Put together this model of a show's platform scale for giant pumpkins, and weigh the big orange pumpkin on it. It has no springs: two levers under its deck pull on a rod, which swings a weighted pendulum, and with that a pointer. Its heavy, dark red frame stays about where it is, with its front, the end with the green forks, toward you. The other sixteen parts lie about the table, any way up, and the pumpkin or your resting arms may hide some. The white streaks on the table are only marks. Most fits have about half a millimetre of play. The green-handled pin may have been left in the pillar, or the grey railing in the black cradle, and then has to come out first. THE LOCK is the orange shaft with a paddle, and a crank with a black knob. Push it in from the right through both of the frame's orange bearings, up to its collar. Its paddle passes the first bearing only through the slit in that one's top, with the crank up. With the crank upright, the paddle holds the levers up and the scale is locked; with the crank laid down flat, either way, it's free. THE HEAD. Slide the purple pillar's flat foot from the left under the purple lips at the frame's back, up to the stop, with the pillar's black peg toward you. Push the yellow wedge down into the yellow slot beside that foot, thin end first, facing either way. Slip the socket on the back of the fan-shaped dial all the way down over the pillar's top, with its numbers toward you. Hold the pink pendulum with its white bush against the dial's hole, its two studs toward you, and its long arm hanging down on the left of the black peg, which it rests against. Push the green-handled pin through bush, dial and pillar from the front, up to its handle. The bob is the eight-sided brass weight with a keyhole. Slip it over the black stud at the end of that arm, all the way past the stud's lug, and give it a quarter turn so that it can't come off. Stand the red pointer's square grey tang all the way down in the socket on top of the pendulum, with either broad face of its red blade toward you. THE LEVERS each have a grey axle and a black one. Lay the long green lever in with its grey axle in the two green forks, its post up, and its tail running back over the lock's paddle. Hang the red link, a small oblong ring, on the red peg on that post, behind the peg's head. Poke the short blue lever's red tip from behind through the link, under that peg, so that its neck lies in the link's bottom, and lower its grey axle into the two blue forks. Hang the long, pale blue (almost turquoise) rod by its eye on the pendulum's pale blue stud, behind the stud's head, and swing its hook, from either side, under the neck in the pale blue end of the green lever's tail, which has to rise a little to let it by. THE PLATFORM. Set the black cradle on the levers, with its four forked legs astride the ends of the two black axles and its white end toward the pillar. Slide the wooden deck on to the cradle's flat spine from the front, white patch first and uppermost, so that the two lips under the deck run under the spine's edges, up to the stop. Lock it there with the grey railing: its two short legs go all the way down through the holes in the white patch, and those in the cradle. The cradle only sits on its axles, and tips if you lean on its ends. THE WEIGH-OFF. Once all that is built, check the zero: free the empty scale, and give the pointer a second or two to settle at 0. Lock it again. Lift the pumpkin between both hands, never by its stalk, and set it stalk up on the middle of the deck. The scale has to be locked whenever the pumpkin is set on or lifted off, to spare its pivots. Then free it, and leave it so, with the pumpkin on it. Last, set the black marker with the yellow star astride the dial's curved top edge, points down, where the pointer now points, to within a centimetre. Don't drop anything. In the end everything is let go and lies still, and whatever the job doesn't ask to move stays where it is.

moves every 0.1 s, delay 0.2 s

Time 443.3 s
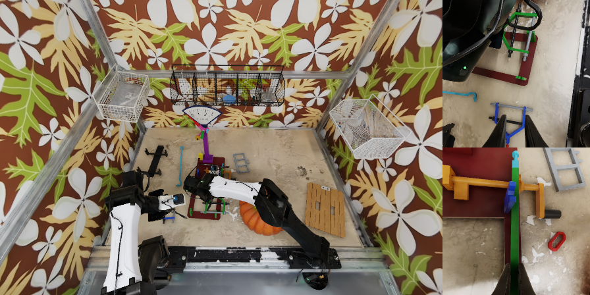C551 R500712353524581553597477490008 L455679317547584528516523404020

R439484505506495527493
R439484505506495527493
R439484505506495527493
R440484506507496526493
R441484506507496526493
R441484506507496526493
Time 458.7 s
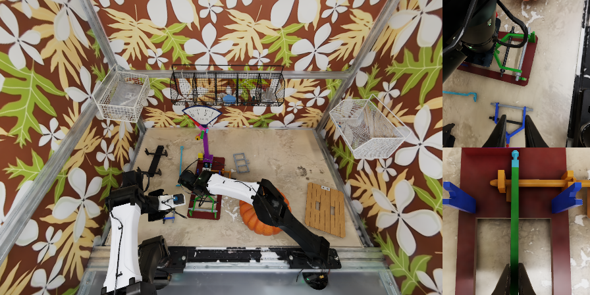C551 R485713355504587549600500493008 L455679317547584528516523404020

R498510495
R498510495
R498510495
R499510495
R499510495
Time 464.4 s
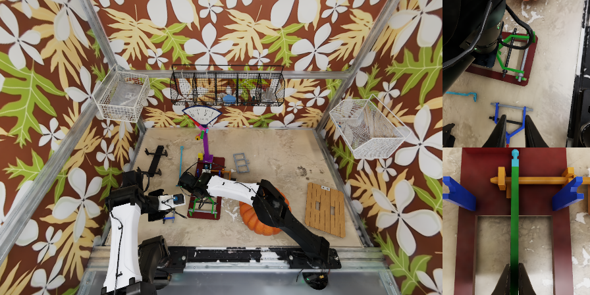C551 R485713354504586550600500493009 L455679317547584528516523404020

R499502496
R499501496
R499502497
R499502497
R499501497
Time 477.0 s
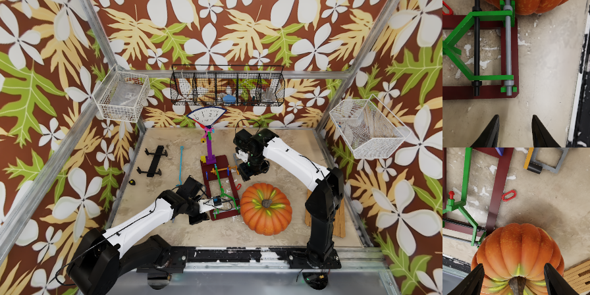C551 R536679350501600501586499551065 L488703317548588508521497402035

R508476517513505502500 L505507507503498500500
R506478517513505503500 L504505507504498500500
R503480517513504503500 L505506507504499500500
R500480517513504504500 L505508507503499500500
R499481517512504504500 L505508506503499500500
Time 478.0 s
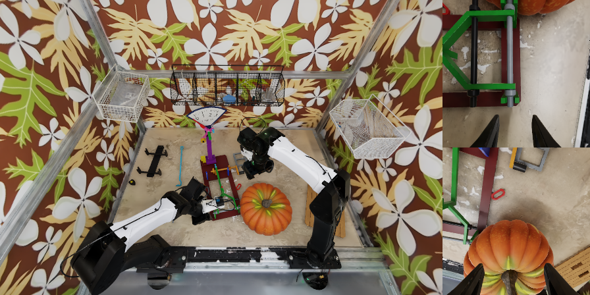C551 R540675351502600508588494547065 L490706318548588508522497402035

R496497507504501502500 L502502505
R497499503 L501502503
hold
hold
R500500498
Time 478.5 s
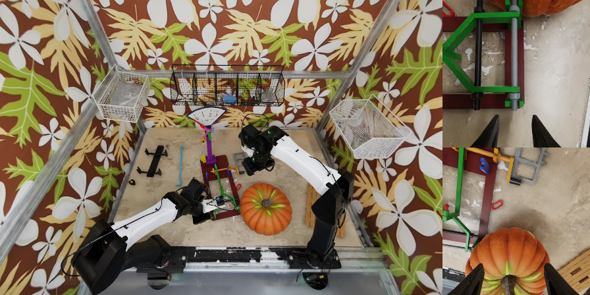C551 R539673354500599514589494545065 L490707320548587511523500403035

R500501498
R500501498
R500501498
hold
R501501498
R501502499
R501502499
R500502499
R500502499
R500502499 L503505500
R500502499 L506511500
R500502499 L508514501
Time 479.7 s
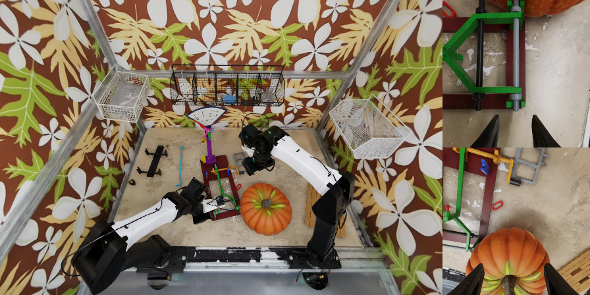C551 R539672354500599514589494545065 L490707320548587511523500403035

L509512504
L509507508503498497500
L508502508503498497500
L507502508503498498500
L507502507503499498500
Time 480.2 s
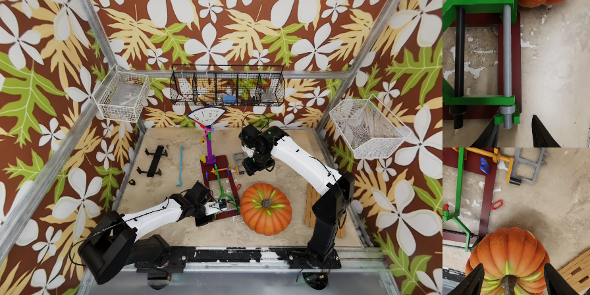C551 R539673354500599514589494545065 L492713319547588509522498403035

L506503506
L505504505
L506504505
L505503505
L504501505
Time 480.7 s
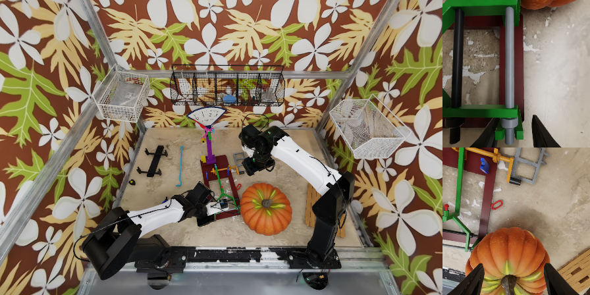C551 R539673354500599514589494545065 L494715319547588510522499403035

L503498505
L502498504
L502498504
L501498504
L501499503
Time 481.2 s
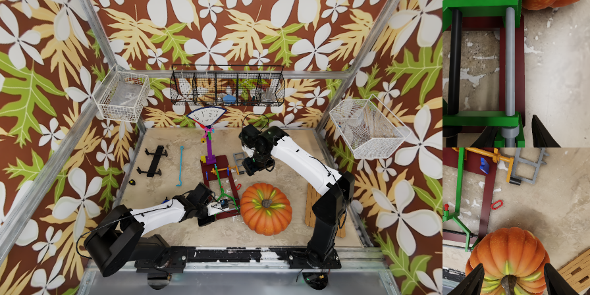C551 R539673354500599514589494545065 L495716320548587510522499403035

L501499502
L501499502
hold
hold
L500500500500500500464
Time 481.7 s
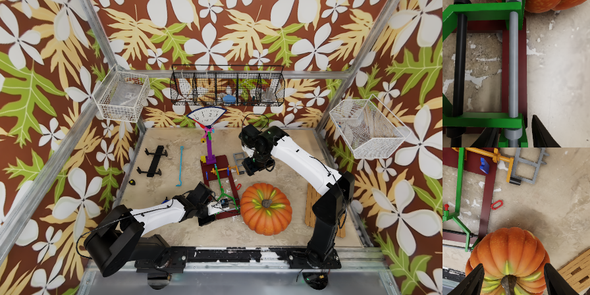C551 R539673354500599514589494545065 L495715320548587511523500403035

L500500500500500500464
L500499499499500500481
L500499499499500500481
L500499499499500500481
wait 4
L494500500499501500490
L488500501499503500490
L483500499499505500490
L480500499500506500490
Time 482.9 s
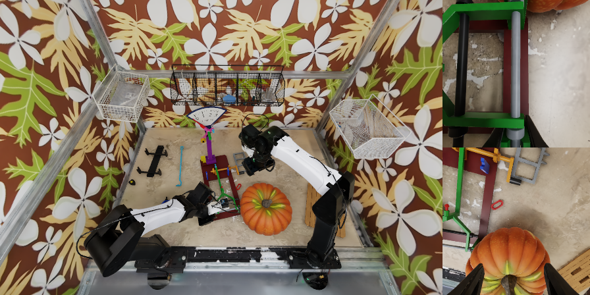C551 R539673354500599514589494545065 L494715321548587511522500403020

L480500498500506500490
L480500498500506500490
L480500497500505500490
L481500497500505500490
L481500497499505500490
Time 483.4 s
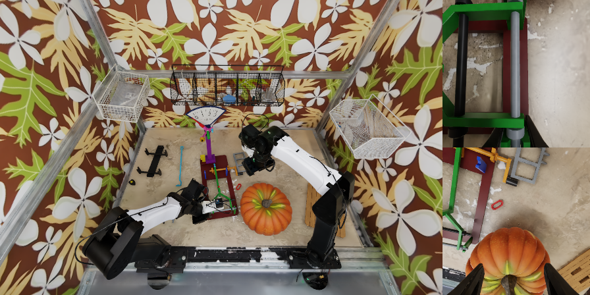C551 R539673354500599514589494545065 L488715322549587508515500401020

L481500497499505501490
L481500497499505501490
L481500497499505501490
L482500497499505501490
L482500498499505501490
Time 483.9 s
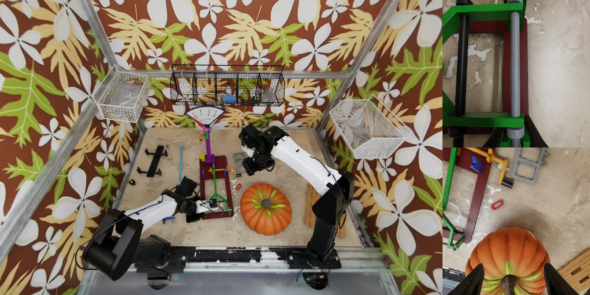C551 R539673354500599514589494545065 L482715322550586505509500400020

L482500498499505502490
L482500499499505502490
L482500499499505502490
L482499500499505502490
L482499500499505502490
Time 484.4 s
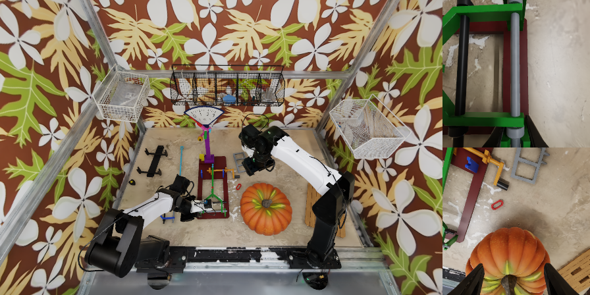C551 R539673354500599514589494545065 L477715322551586502503500400020

L482499501499505502490
L486499500500504502490
L487499500500504502490
L487499500500503502490
L486499500499504502490
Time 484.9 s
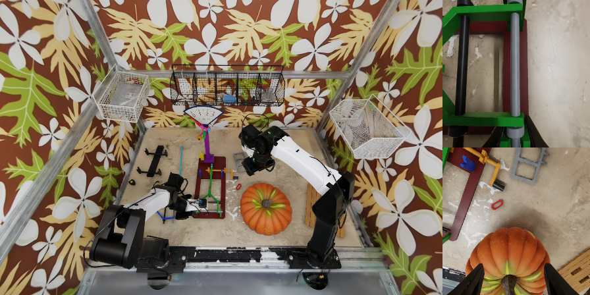C551 R539673354500599514589494545065 L473715323551586499498500400020

L486499501500504502490
L486499501500504502490
L487499500500504502490
L489499500500503502490
L492499499500502502490
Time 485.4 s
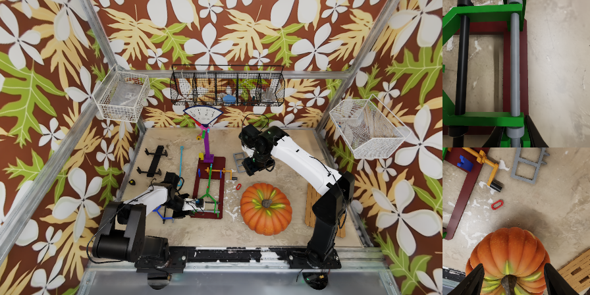C551 R539673354500599514589494545065 L469715324552586497494500400020

L494499499
L494499499
L494499499
L494499499
L495499499
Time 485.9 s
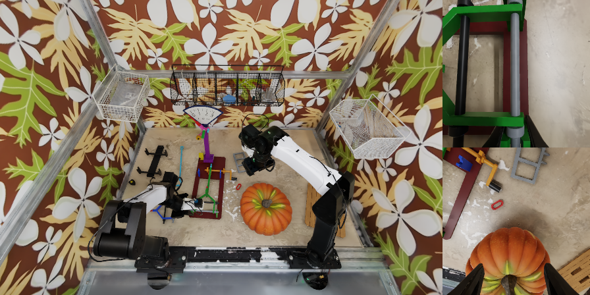C551 R539673354500599514589494545065 L469715324552586497493500400020

L496499499
L497499499
L498499499
hold
hold
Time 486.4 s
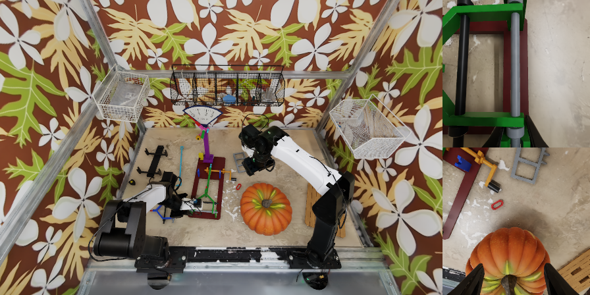C551 R539673354500599514589494545065 L468715324551586496492500400020

hold
L500499499499500501517
L500499499499500501517
L500500499499500500515
L503502499
L504503499
L505503499
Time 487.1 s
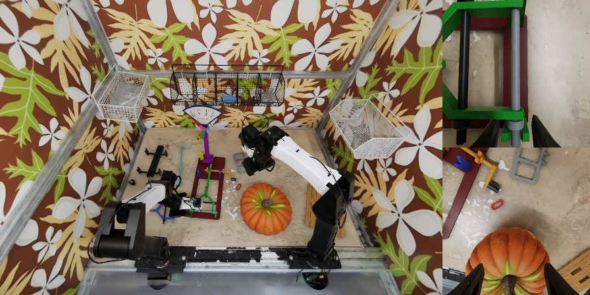C551 R539673354500599514589494545065 L466714324548588496492500400035

L505503499
L504503499
L504502499
L503501499
L502500499
hold
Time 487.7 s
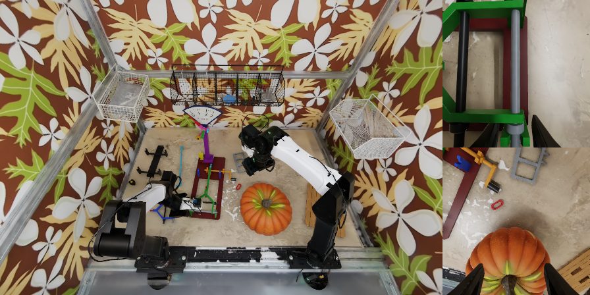C551 R539673354500599514589494545065 L467715324549587496492500400035

hold
hold
hold
R498499502498504501460 L496494500
R496499504496508502460 L493488500
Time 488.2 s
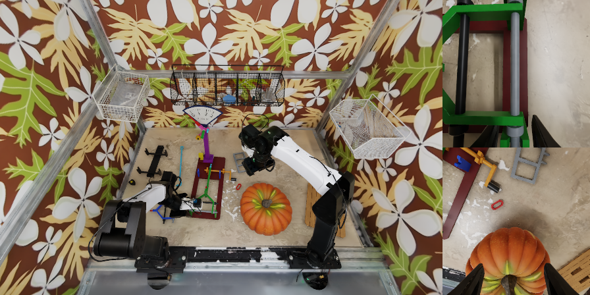C551 R539673354500599514589494545065 L467715324550587496492500400035

R493502507494515503479 L490482500
R493504509493521504500 L489476503
R495508508491525505500 L489473503
R495511507490526505500 L489473501
R495513507490527504500 L488473498
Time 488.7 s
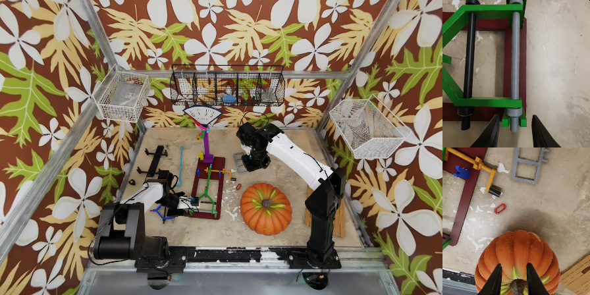C551 R536675357499600508595499531027 L464711325550586496494499400035

R494514507490527504500 L487472497
R494515507490527504500 L491479497
R494516507489528503500 L495486496
R494518507489528503500 L498492495
R494520507489528502500 L498493498
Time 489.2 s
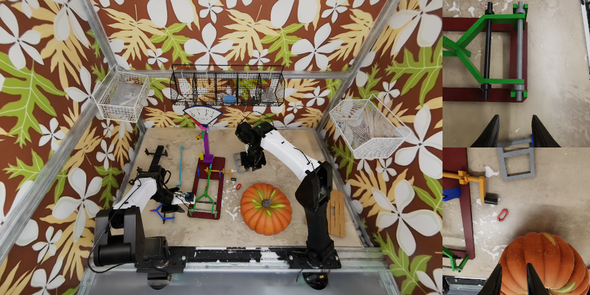C551 R534683361496600496600504500027 L461704325551586496493499400035

R496521505490527502500 L498493500
R495520507491526502500 L498493501
R495520508491525501500 L498494501
R495523508491524501500 L498496501
R495524509492522501500 L498499500
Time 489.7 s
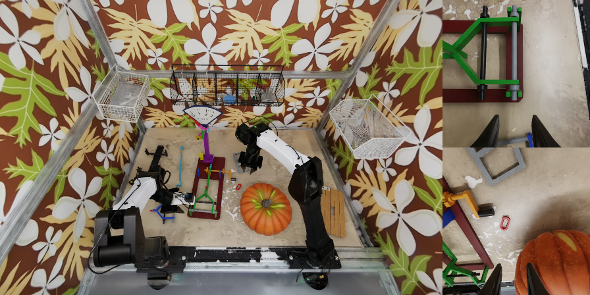C551 R533692362492599486596503471027 L461703324551586495492499400035

R496520508494519501500
R497517506495515501500
R498513504496511500500
R498513501497508500500
R499512499497506499500
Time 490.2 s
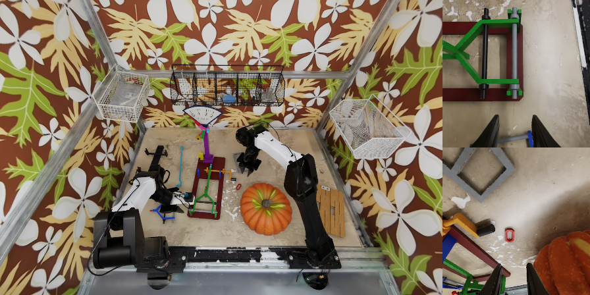C551 R531701365487597480586500449027 L460702324551586495492499400035

R499512498497504499500
R499511498498503499500
R499513497498503499500
R499513496498502499500
R499509498
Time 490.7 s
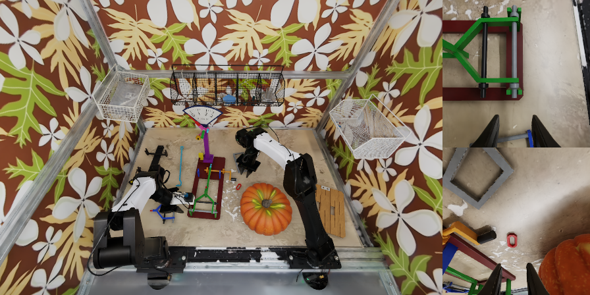C551 R531704365487597479584500446027 L460702324550586495492499400035

R499505499
R500503499
R501503498
R501503498
R501502498
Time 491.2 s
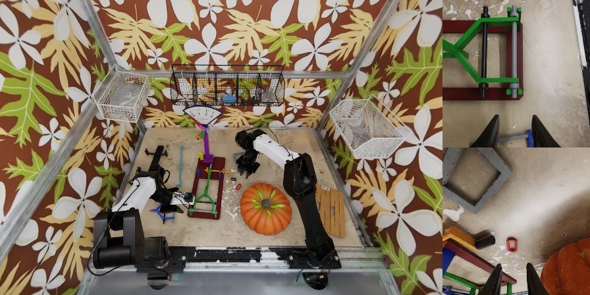C551 R531706365487597479583500445027 L460702324550586495492499400035

R501502498
hold
hold
hold
hold
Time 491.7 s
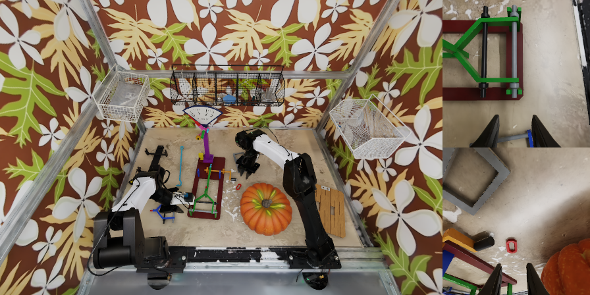C551 R531707365487597478583499444027 L460702324550586495492499400035

R498506496
R496511493499501500500
R496510494
R493510497
R491508501503499503500
R492507502503499502500
R493506502503499502500
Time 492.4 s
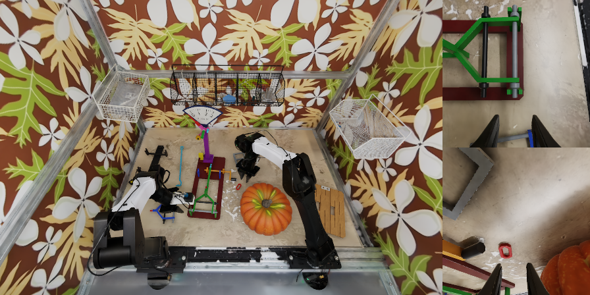C551 R531712362488596475582495443027 L460702324550587496492500400035

R492506502503499502500
R493508501503499502500
R494506501502500502500
R494506502503500502500
R494506502503500502500
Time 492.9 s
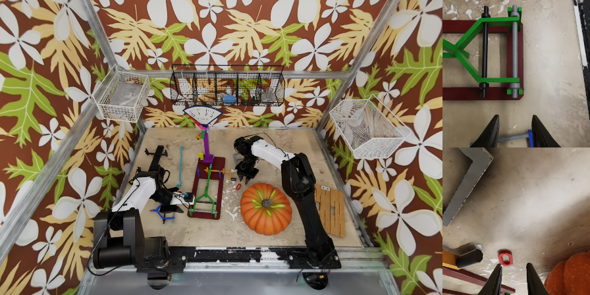C551 R530715361488596475582496444027 L460702324550587496492500400035

R494504502
R494501503503499502500
R494498503503499502500
R494498502
R495498502
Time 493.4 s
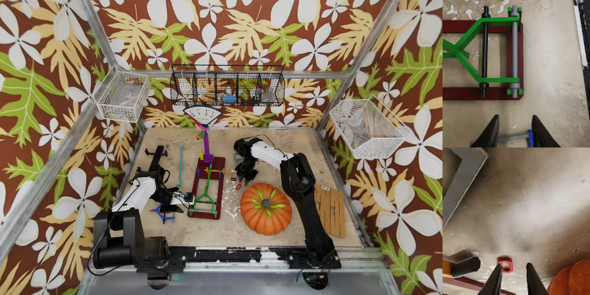C551 R530717361487596476582497443027 L460702324550587496492500400035

R495498502
R496498501
R498498501
R499498501
R499497501
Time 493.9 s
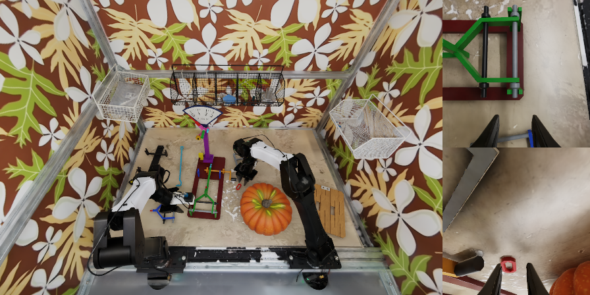C551 R529717361487596477583498444027 L460702324550587496492500400035

R499497501
R500496501
R500497501
R500497501
R500497501
R500497501
R500497501
R500497501500500500473
R500497501500500500473
R500497501500500500491
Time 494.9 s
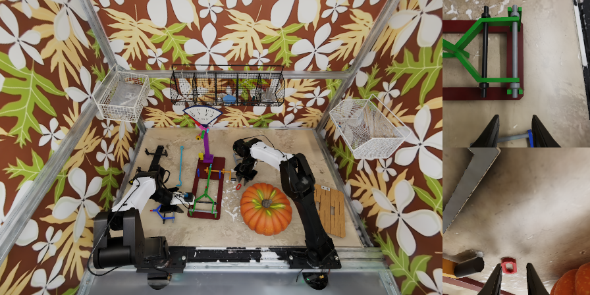C551 R529717361486596477583498444010 L460702324550587496492500400035

R500497501
R500497501
R500497501
hold
hold
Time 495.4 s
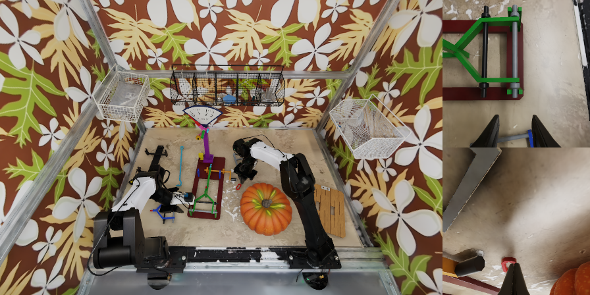C551 R529717362486596477583498444000 L460702324550587496492500400035

hold
hold
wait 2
R500501500500500500526
R500501500500500500526
R500501500500500500518
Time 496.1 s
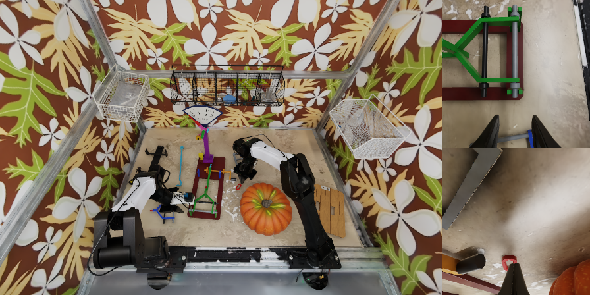C551 R529716362487596477583498444008 L460702324550587496492500400035

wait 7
R501494502
R502487503
R504480505
R506477505
R508478504
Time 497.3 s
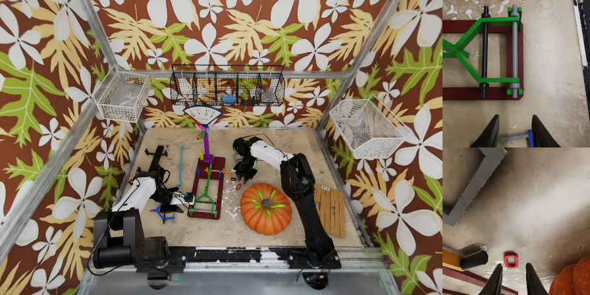C551 R528714363486596478583499444025 L460702324550587496492500400035

R509480502
R507488499
R506494497
R504498496
R503499498
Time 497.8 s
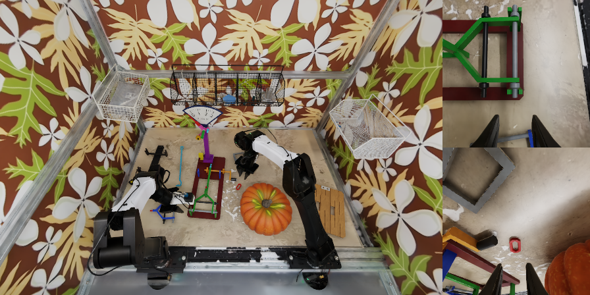C551 R529707365486596478582499443025 L460702324550587496492500400035

R503499499
R502500500
hold
hold
hold
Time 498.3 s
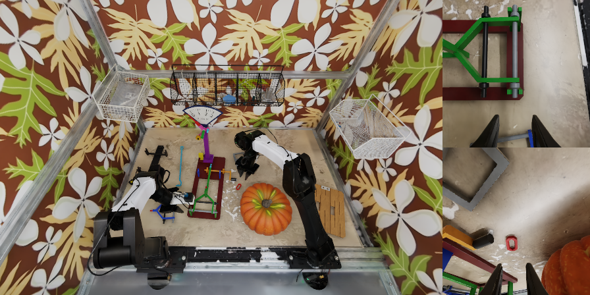C551 R530707364486596477583498444025 L460702324550587496492500400035

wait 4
R497503497499500501500
R494505495498499502500
R492506494498499502500
R491508493497499502500
R491510493497499503500
R491512492496499503500
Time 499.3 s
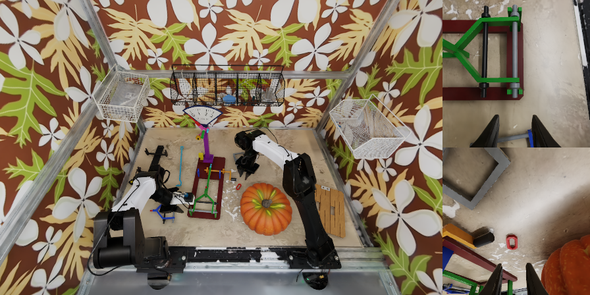C551 R530706364485596476583499444025 L460702324550587496492500400035

R490514491496498503500
R491514491496498502500
R493514492497498501500
R494513493497499500500
R495514494
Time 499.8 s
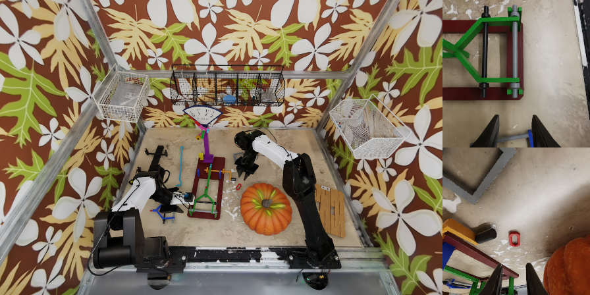C551 R528706363482595475583501445025 L460702324550587496492500400035

R496513494
R496513494
R497512495
R498508497
R499503499
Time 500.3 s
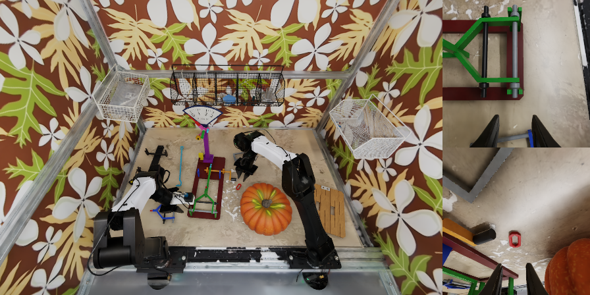C551 R527709362483595473584500445025 L460702324550587496492500400035

hold
hold
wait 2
R498506498
R497512496
R496514495
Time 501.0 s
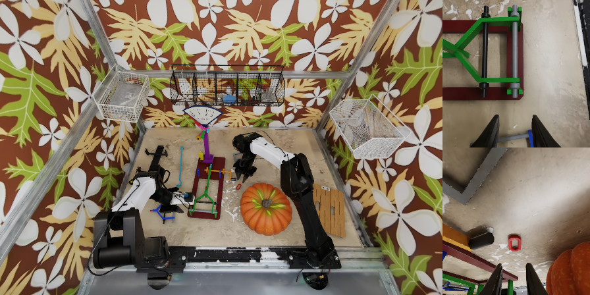C551 R527710361483594472584499446025 L460702324550587496492500400035

R495513497
R494509500
R495508501
R496507501
R497504501
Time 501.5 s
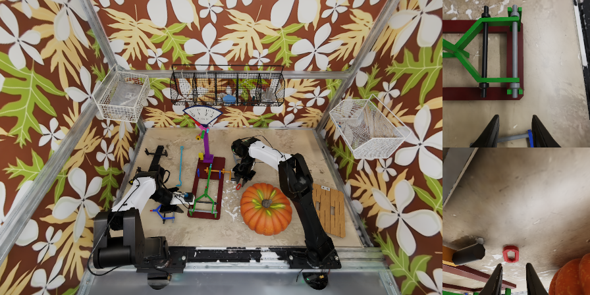C551 R526716359484594471584498446025 L460702324550587496492500400035

R497504501
R496505500
R497506499
R497503500
R498501501
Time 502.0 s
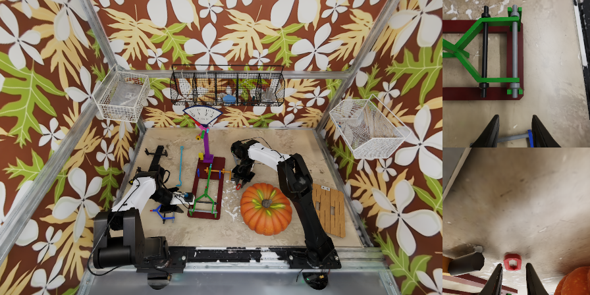C551 R525719358483594472584499446025 L460702324550587496492500400035

hold
hold
hold
R500500500500500500474
R500500500500500501474
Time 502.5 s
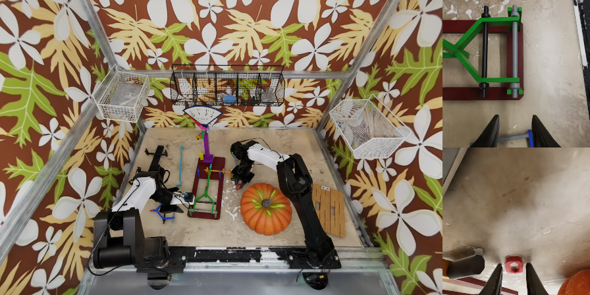C551 R525719358483595472584499446025 L460702324550587496492500400035

R500500500500500501483
R500500500500500500483
R500500500500500500483
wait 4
R501492501 L500496505500495498500
R502484502500501500490 L501493511500491496500
R501476503 L501491518500486492500
R500469504 L501490524501483489500
R495466505504499500490 L500492527501480487500
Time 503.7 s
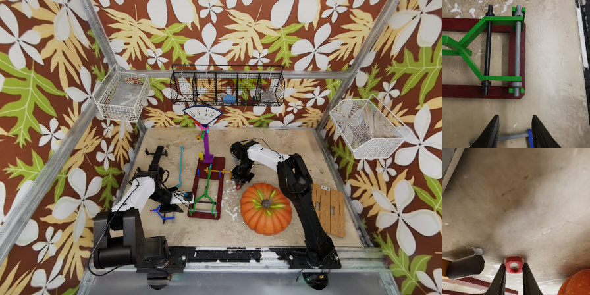C551 R525719358483594471584499446018 L459701326552586498498499400035

R493469503507497498490 L500492529501479486500
R488469503513495495490 L499493530501478485500
R482465505518494493490 L498493530501478484500
R476459509524493493490 L497494530501478482500
R476455513527493493490 L496496528501479481500
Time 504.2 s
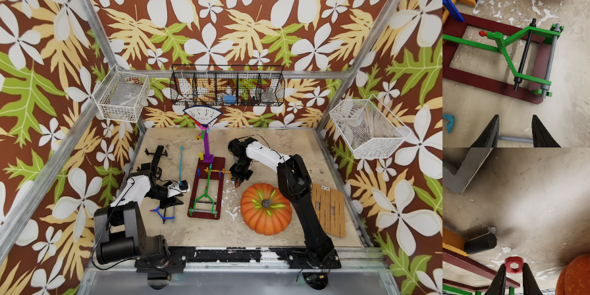C551 R520713358487596476586500449018 L457700335562577513524497403035

R477456515528494493490 L495498526501479480500
R477457517529494492490 L495499524500480480500
R477460517529495492490 L493499524501481480500
R477462516530495492490 L491499525502481479500
R479469513529495491490 L489501523502482479500
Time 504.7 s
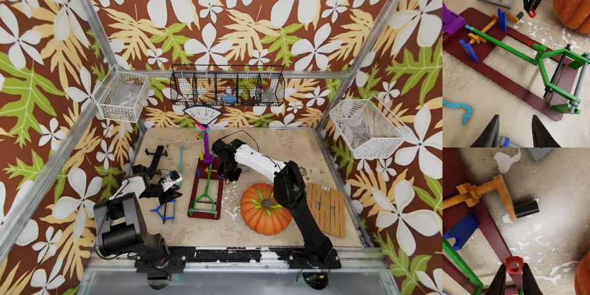C551 R508703359495600504592506461018 L454700344571564531549488413035

R480474512529495490490 L488502521502483479500
R478478514530495491490 L490503518503487482500
R477482515530495491490 L492504515504490485500
R478490513530495491490 L496501510504494490500
R478494513531495492490 L499499506504497493500
